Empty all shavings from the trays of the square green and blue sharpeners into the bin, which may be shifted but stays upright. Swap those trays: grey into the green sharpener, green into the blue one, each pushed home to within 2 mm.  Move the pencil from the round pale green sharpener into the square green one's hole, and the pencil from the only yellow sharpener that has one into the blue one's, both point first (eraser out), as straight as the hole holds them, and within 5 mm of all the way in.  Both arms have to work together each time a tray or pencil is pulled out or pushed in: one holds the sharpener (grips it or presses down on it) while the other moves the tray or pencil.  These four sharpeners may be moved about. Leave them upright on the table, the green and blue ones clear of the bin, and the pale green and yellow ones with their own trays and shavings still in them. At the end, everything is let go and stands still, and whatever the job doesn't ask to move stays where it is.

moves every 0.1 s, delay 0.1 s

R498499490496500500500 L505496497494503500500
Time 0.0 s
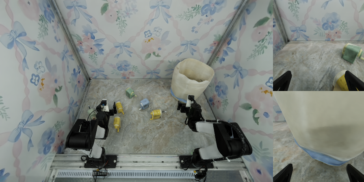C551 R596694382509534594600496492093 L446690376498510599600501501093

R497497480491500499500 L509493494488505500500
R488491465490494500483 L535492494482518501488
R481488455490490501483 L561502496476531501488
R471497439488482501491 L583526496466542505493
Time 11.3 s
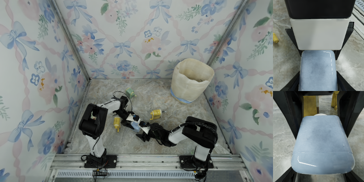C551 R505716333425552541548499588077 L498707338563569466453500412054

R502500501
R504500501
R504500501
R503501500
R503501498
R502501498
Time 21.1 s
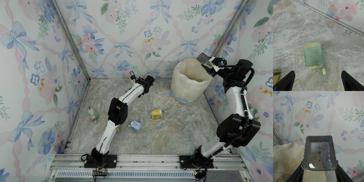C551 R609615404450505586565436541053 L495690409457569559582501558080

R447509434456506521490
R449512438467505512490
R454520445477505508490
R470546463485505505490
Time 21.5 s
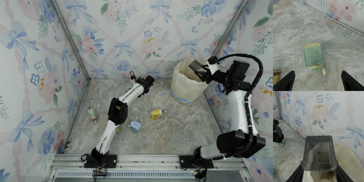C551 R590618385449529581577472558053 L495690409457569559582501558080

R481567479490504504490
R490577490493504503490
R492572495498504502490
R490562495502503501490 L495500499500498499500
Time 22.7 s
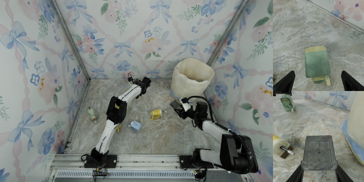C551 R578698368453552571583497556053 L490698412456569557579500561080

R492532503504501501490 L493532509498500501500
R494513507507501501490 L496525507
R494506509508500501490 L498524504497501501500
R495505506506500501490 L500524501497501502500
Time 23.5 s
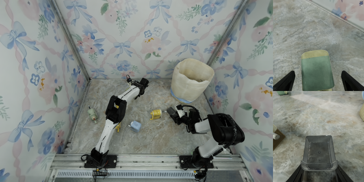C551 R575717367453554570584500555053 L488703415456569558579499561080

R497500499 L500513500
R497500499 L500503501
R497500499 L500498501
R498500499 L500498501
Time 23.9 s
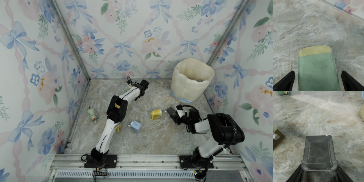C551 R575717367453554570584500555053 L487708414455570556579502561080

L500498501
L500498500
L500498500
hold
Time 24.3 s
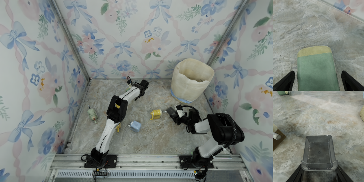C551 R575717367453553571583500555053 L488708415455570556579502561080

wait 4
L500498500500500500494
L500498500500500500494
L500499500500500500486
L500499500500500500490
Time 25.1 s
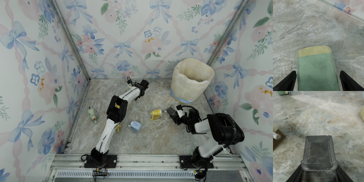C551 R575717367453553571583500555053 L488708415455570556579502561073

L500499500500500500477
L500499500500500500481
L498479498500500500490
L497459496501500499490
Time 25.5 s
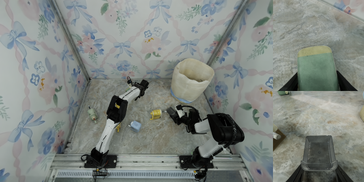C551 R575717367453553571583500555053 L487708414455570556579502561057

L498446497503500498490
L500438499505501497490
L507441499508507496490
L514448499509513495490
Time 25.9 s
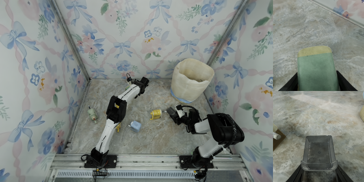C551 R575717367453553571583500555053 L488697414456570556580502560057

L515469495508515496490
L516488497506515497490
L514507498504511498490
L513516500502507499490
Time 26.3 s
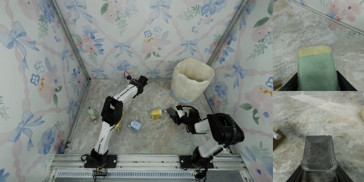C551 R575717367453553571583500555053 L488694411463570561586501551057

L511516501502504499490
L510514503503503498490
L508518502502502499490
L507523500
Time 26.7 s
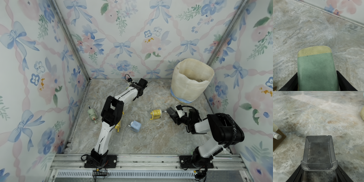C551 R575717367453553570583500555053 L489700411465570562588502548057

L507521501
L507520501
L507518501
L507516500501501500490
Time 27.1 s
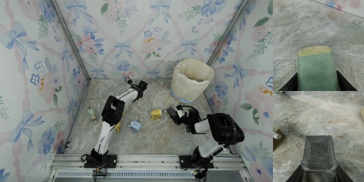C551 R575717367453553570583500555053 L488705410465570562588502548057

L507512500
L507509500
L506506500
L506505501
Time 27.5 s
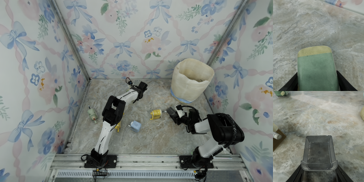C551 R575717367453553570583500555053 L489707410465571562588502547057

L505505500501501499528
L502504500500501500528
L500502499500500500519
L498503498
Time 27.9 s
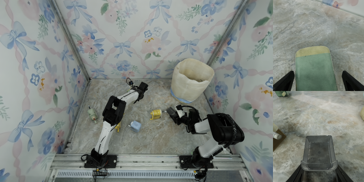C551 R575717367453553570583500555053 L491708411467570563588500547083

L498500498499492501500
L497497498499484501500
L497497498499485501500
L495498494499489501500
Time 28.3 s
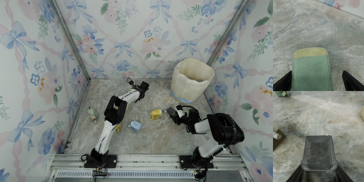C551 R575717367453553570583500555053 L492708413463569562585499552084

L490500490497493502500
L492499493498495502500
L494498496499497501500
L495497498
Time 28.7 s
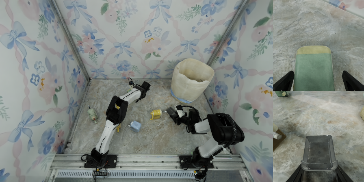C551 R575717367453553570583500555053 L491708411459570559582501557084

L497498499
L497497499
L498498500
hold
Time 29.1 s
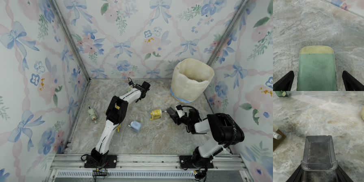C551 R575717367453553570583500555053 L490708410458570558581501558084

hold
hold
L500499501500500500460
L500499501500500500460
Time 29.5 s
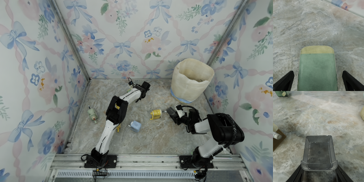C551 R575717367453553570583500555053 L490708410458570558581501558074

L500499501500500500475
L501500501500500500487
L500483499500500500487
L498466496499500500487
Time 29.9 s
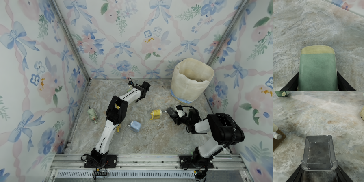C551 R575717367453553570583500555053 L490707410457570557581502558054

L498449496502500499490
L498438495504501497490
R500500500500500500524 L500436492505505496490
R500500500500500500524 L502434491506509495490
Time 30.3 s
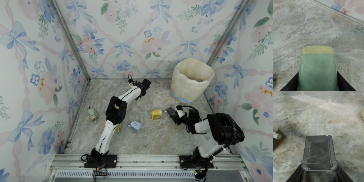C551 R575717367453553570583500555056 L490699410457570557581503558054

R500500500500500500517 L507433484507520494490
L511439476507529495490
R505498486497500501500 L513454457506543497490
R510496473494499501500 L518463447507553497490
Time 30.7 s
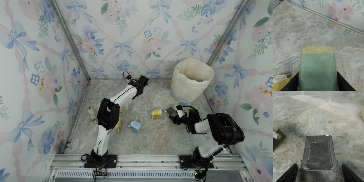C551 R575717367453553570583500556076 L488684402468570564590500544054

R505489463496497501500 L517476431505562498490
R498482463500496500500 L519481425505567497490
R471488460502491499500 L518485421505570496490
R451495457501488499500 L515489417505571496490
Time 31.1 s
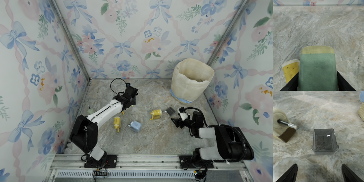C551 R575712357451553569582501557076 L486682376505574567600500492054

R437500455500486499500 L512490414504571496490
R439499460501489499500 L512493409504571495490
R440495464502491500500 L510496404502571495490
R439493466503492502500 L508499398501571495490
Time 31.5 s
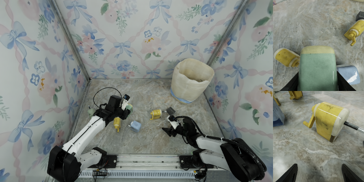C551 R551712339435553554564500577076 L482680351543574552578499437054

R437490467504491503500 L507499400501570495490
R436490468504491504500 L505497402502569493490
R433488469504490504500 L505507416504563493490
R427483471505489506500 L506513430507557491490
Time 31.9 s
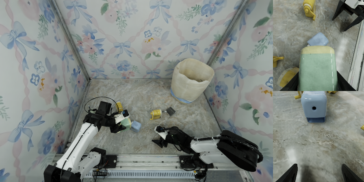C551 R530715320426557535543501590076 L479683326562577517529497404054

R427481472504489507500 L509524448506544490490
R430483471503489507500 L508535460503532490490
R444484480503493506500 L508532472501521490490
R457485487503496506500 L510525482502515489490
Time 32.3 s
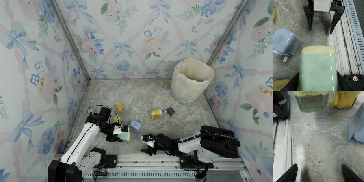C551 R505714305419556518522500598076 L478695311562578489486497401054

R476487499503501505500 L512518491503510489490
R487489505502503504500 L512515494502507489490
R493490508502504504500 L512513495501504489490
R493490509502504504500 L511511495501503489490
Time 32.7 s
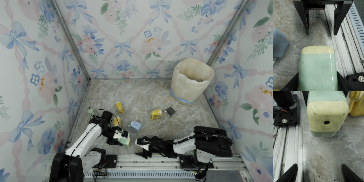C551 R501714302418555516519500598076 L477703310562578486480498402054

R493490509502504504500 L511509494500502489490
R493490508502504504500 L511507494500502489490
R494490508502503504500 L511505492499502490490
R496493506502502503500 L510506490498502491490
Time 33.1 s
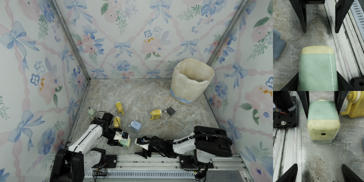C551 R500712304417553518521500598076 L478707310563576487479500402054

R498496503 L508506489497502492490
R499498501 L507505489496501493490
L505504489497501494490
L505503489497501495490
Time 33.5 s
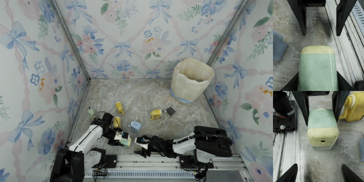C551 R499711304417552520522499597076 L479707310565575487479502402054

L504503489496501495490
L504504488496501496490
L503503489496501497490
L502503490497501497490
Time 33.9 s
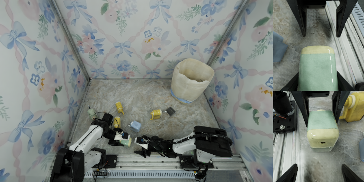C551 R499711304417552520522499597076 L480707310567573487479502402054

L502503489496501498490
L501503489496501498490
L501503489496501498490
L501504489496501498490
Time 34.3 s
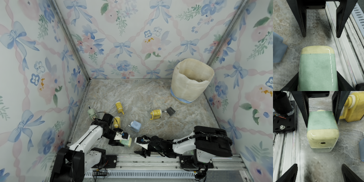C551 R499711304417552520522499597076 L480707310568573487479502402054

L501503490496501499490
L500503490496501499490
L500503491497501500490
L499503492497501500490
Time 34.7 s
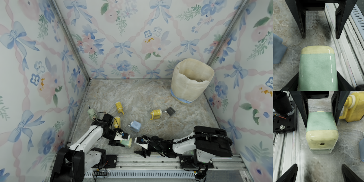C551 R499711304417552520522499597076 L480708310569572487479502402054

L499503492497501500490
L499503492497501501490
L498502493
L498502494
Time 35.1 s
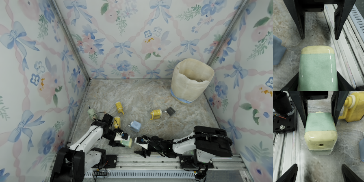C551 R499711304417552520522499597076 L481708309569571486479502402054

L498502494497500502490
L498502494497500502490
L498502494497500502490
L498502494497500502490
L498502494497500501490
L498502494497500502490
L498502494497500502490
L498502495497500502490
L498502495497500502490
R491505503 L498501497497500502490
R481509505500499501500 L499500499
R476514506500498500500
R476515507
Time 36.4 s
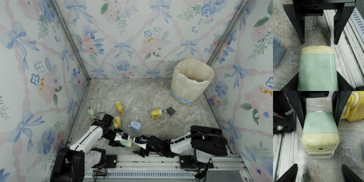C551 R496714305418553520522499597076 L481708309569571486478502402054

R484506505
R491500503
R496495501500499503500
R497495500
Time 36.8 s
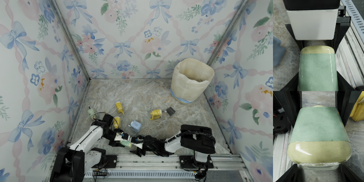C551 R492718307418554519522499598076 L481708309569571486478502402054

R498496500
R498496500
R498497500
R499498501
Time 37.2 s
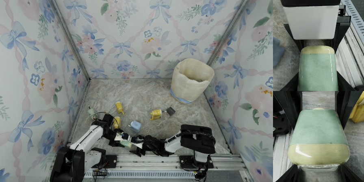C551 R491717307417553518521499598076 L481707308569571485478500403054

hold
hold
hold
hold
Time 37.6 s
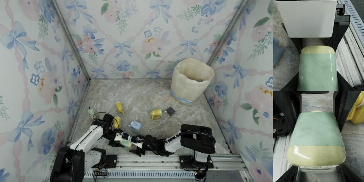C551 R491717307417552518521499598076 L481707308568571484478500402054

hold
R500501498
R500501496
R500500496
R500501498
R500501498
R500501498
R500501498
R500500498
R500501498
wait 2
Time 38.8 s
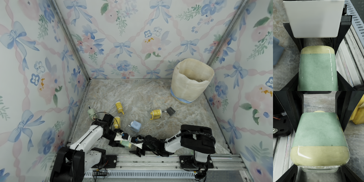C551 R491717306416552518520499598076 L481707308568571484478499402054

hold
hold
R501501501500500499463
R500500501500500499463
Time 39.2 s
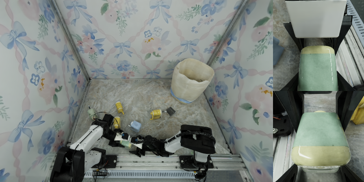C551 R491717306416552518520499598067 L481707308568571484478499402054

R500501500500500499481
R500500500500500499486
R511499498500500500486
R522498496500500501486
R534498493
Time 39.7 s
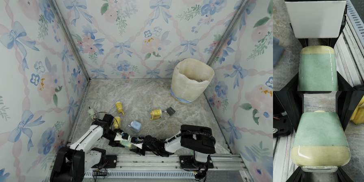C551 R492717306416552518521499598053 L481707308568571484478499402054

R541498492
R539498493500500500490
R537499493500500499490
R536502492499500496490
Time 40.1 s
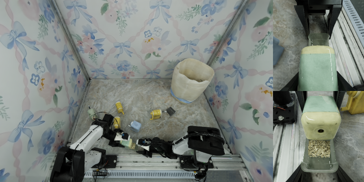C551 R503717303417553518520499598053 L481707308568571484478499402054

R537505492498500492490
R533492494498499491490 L500498501503500499528
R531479495498498491490 L500496501505500499528
R535465509501498496490 L502489502509501495519
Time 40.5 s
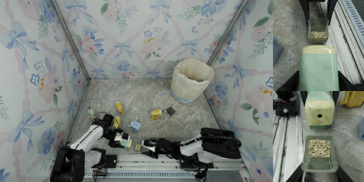C551 R513711301418555518521499598053 L479708307566573483478497402080

R541462522503499498490 L505482505514502491500
R545464533505500500490 L507474507519502488500
R545465533506498500490 L508470509523502486500
R543462533507498502490 L509465509527502486500
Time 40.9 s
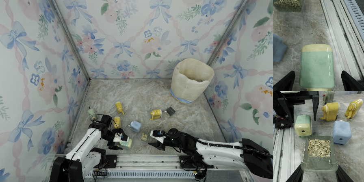C551 R525694316417547530530493595053 L479704309568573495479512403080

R541456532508497503490 L510463509528503485500
R540453533510497504490 L511463509529504487500
R539451534511497504490 L511463509529504488500
R538451535512498504490 L513469514519506490500
